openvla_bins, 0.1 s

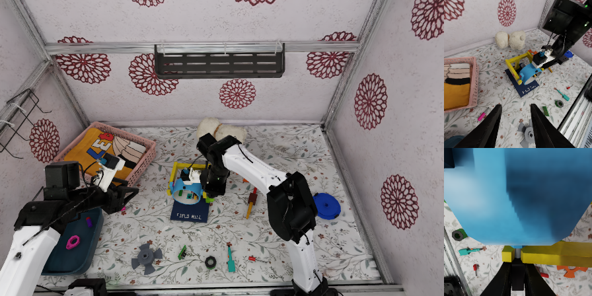R -35 156 887, -21 66 72, 9 -72 68, 14. L -272 116 742, 56 -9 83, 79 38 -49, 45. Camera 900, 0 -65 -76

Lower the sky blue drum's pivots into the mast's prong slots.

128 128 128 119 128 129 0 128 128 128 128 128 128 131
